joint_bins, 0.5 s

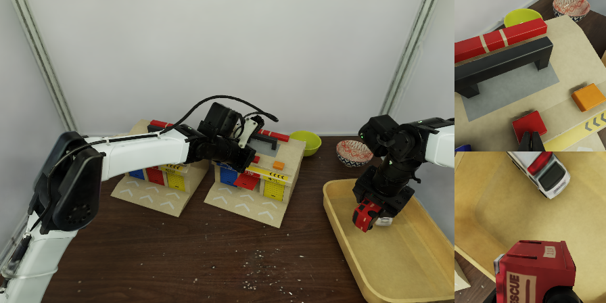R joints 17 83 65 -62 6 63, 278 -334 136, 20 -6 -98, -72 -69 -11, 48. L joints -45 131 111 -17 4 3, 442 -59 151, 51 -60 -61, -76 -65 1, 0. Camera -177 16 669, 78 -1 -63, -1 -100 0

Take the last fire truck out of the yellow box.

128 129 133 124 127 128 11 128 128 130 125 127 129 0
